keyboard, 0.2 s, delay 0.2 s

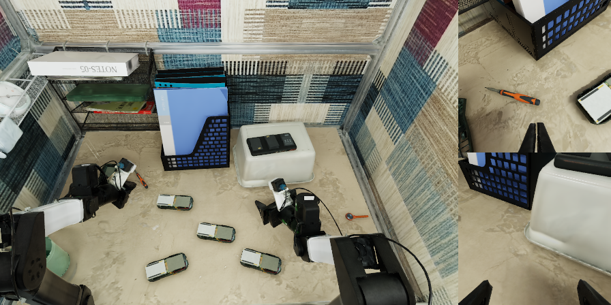R 137 785 462, -46 39 80, 86 -3 51, 83. L -316 793 511, 41 61 68, 81 10 -58, 1. Camera 879, 1 77 64, 100 -1 0

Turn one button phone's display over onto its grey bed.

R> a25 f2 w1 k1 q5 l1 x3 L> d5 s3 k1 e6 j1 x1
